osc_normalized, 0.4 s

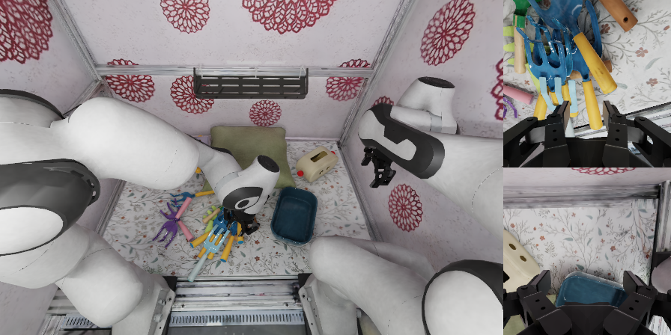R 297 -441 302, 0 1 -100, -100 4 0, 85. L 190 7 124, -15 31 -94, -51 -84 -19, 40. Camera -129 -35 868, 63 -2 -78, -2 -100 1

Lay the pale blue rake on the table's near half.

[0.000, 0.000, 0.000, 0.000, 0.000, 0.000, -1.00, -0.184, 0.221, -0.045, 0.105, 0.039, 0.057, 0.06]
